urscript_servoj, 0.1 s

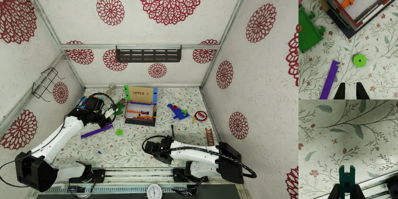R joints 69 72 43 -63 9 93, 90 -147 67, 17 -6 -98, -40 -91 -1, 17. L joints -17 74 63 -54 10 28, 279 187 179, 37 -29 -88, -74 -67 -9, 15. Camera -130 -64 879, 64 0 -77, -1 -100 0
servoj([1.2042, 1.2514, 0.7477, -1.1009, 0.1569, 1.6295]) # right
rq_move(208) # right
servoj([-0.3031, 1.2834, 1.0946, -0.9352, 0.1819, 0.4938]) # left
rq_move(215) # left

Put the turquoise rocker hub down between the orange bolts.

servoj([1.1578, 1.2875, 0.8233, -1.1298, 0.1539, 1.5537]) # right
rq_move(255) # right
rq_move(216) # left
